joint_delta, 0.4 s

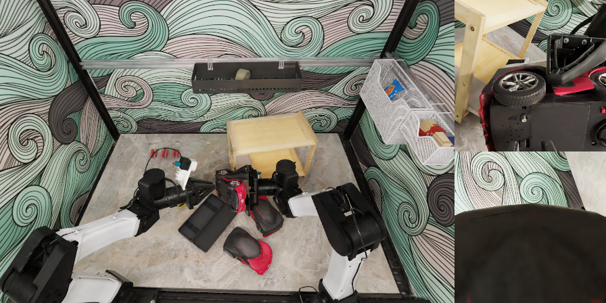R joints 21 103 43 57 -70 114, 298 -16 193, -3 100 -3, -46 -4 -89, 84. L joints -26 77 33 28 37 -15, 297 49 206, 44 -87 -21, -77 -49 41, 18. Camera -128 -43 859, 66 5 -75, 3 -100 -4

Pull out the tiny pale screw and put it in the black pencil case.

R500500500500500500486 L500502500504505500499
